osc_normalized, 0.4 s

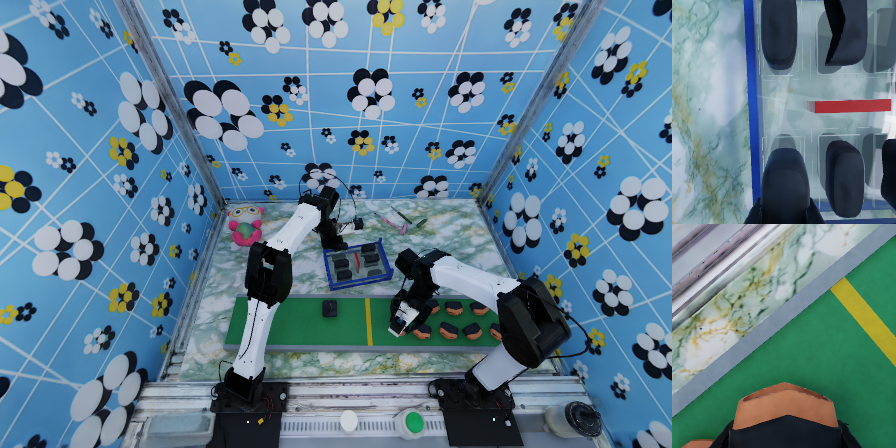R 172 -125 73, -34 30 -89, 66 76 0, 52. L 442 56 98, 4 -35 -93, -99 -16 1, 24. Camera -112 64 893, 63 0 -77, -1 -100 -1

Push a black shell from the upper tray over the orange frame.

[0.085, 0.064, 0.115, 0.083, 0.008, -0.419, 0.17, -0.129, -0.043, 0.084, -0.145, 0.198, 0.176, 0.76]
